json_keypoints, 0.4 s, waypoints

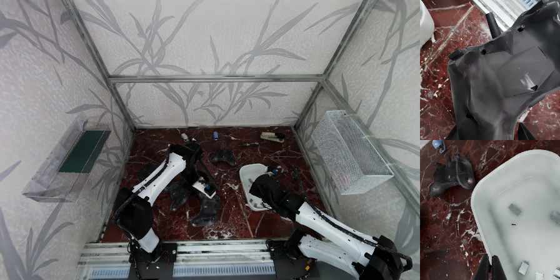R 254 -159 138, 68 16 -72, -23 -88 -41, 2. L 199 88 176, -35 -40 -85, -74 68 -2, 52. Camera -82 64 912, 62 -2 -79, -2 -100 0
{"right": {"points": [172.4, -177.7, 223.9, 256.5, -149.2, 142.4, 251.4, -168.5, 133.4]}, "left": {"points": [240.8, 136.0, 277.3, 172.3, 111.9, 175.2, 225.2, 63.3, 176.5]}}

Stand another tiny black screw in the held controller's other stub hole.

{"right": {"points": [134.6, -176.6, 219.5, 223.5, -110.8, 171.8, 229.1, -127.8, 162.9]}, "left": {"points": [240.8, 136.1, 277.1, 187.3, 98.3, 175.4, 210.2, 77.3, 175.9]}}
